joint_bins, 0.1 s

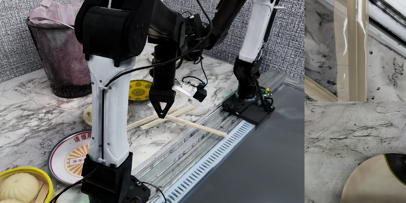R joints 2 88 21 39 1 -2, 378 -296 83, 89 0 -46, 3 -100 6, 94. L joints -70 102 72 -64 1 75, 103 22 76, -2 6 -100, -57 82 6, 14. Camera -282 464 516, 57 -60 -57, -72 -69 0

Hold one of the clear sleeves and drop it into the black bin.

128 128 128 128 128 128 255 129 128 134 126 121 130 21
